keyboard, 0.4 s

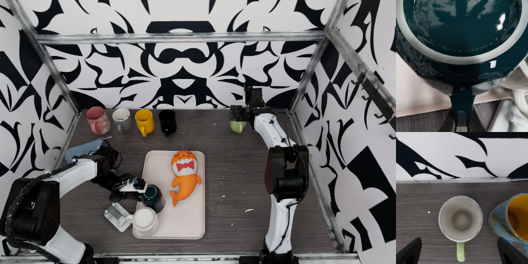R 199 740 696, -4 70 71, 100 3 3, 93. L -239 848 355, 56 82 -10, -17 -1 -99, 15. Camera 897, 0 78 62, 100 0 0

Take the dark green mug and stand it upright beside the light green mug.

R> a16 r5 s20 i2 j9 L> d1 r31 w11 x15
